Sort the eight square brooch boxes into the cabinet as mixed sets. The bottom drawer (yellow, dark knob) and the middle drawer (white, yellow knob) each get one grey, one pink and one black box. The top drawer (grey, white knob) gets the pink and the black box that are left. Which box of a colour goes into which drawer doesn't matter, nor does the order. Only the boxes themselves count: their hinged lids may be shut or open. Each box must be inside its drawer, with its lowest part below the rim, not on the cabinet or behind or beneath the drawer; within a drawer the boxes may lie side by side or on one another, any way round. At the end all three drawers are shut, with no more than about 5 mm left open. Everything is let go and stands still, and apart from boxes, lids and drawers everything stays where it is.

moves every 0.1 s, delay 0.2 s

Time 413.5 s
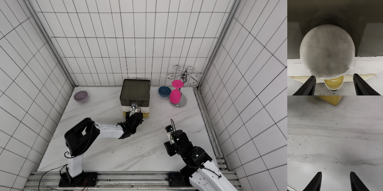C550 R534699325476577558590496543050 L486705380508542590600499491079

L488487478500496501500
L487493481499496502500
L490491481499498502500
L493486481500499500500
L493487485
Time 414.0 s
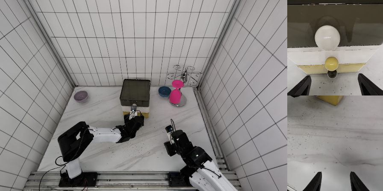C550 R534699325476577558590496543050 L486700373509542590600498491079

L492491488
L490498491499497502500
L489502492499497502500
L490501492499497502500
L491500492
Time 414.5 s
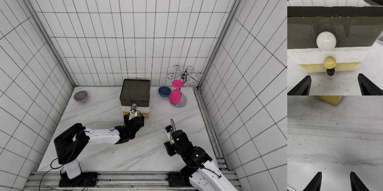C550 R534699325476577558590496543050 L487697371511541591599497490079

L492499494
L494498496
L496499498
hold
hold
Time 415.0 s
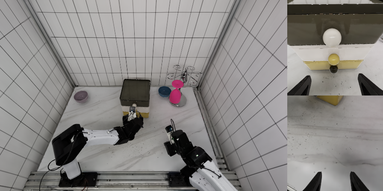C550 R534699325476577558590496543050 L484696370508541591600498492079

hold
hold
hold
hold
hold
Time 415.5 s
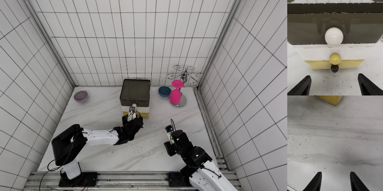C550 R534699325476577558590496543050 L484697369508541591600498492079

hold
hold
hold
hold
hold
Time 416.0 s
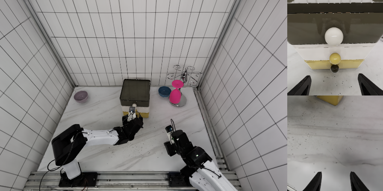C550 R534699325476577558590496543050 L484697369508541591600498492079

hold
hold
hold
hold
hold
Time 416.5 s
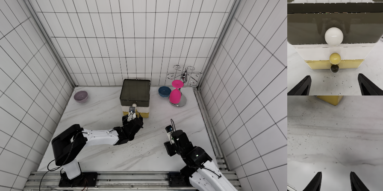C550 R534699325476577558590496543050 L484697369508541591600498492079

done
